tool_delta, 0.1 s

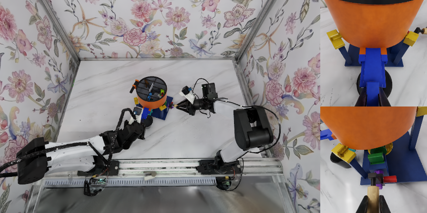R 106 802 463, -86 48 17, 32 25 91, 14. L -93 778 369, 29 50 81, 94 0 -34, 14. Camera 903, 0 87 50, 100 0 0

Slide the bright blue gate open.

R500500500500500500486 L498501490499501498497
